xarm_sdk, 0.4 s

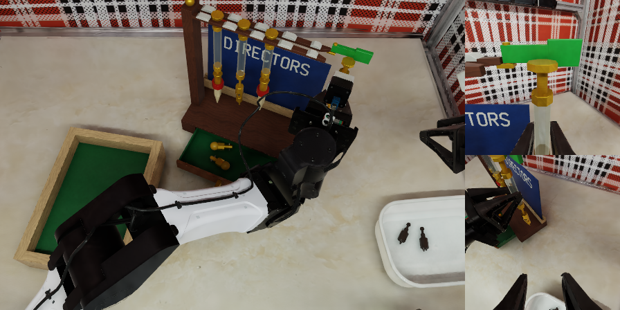R 295 -332 261, 63 44 -64, 49 -86 -12, 35. L 397 -201 228, 91 -40 5, -40 -91 -1, 14. Camera -6 0 755, 47 -4 -88, -2 -100 3
right.set_servo_cartesian([294.6, -332.2, 260.7, -169.7, -49.4, 21.7])
right.set_gripper_position(339)
left.set_servo_cartesian([396.6, -200.5, 228.1, -12.2, -87.2, 168.4])
left.set_gripper_position(135)

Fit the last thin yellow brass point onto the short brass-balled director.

right.set_servo_cartesian([294.6, -332.1, 260.7, -169.7, -49.4, 21.7])
left.set_servo_cartesian([395.8, -196.4, 242.4, -5.0, -85.9, 160.1])
left.set_gripper_position(0)
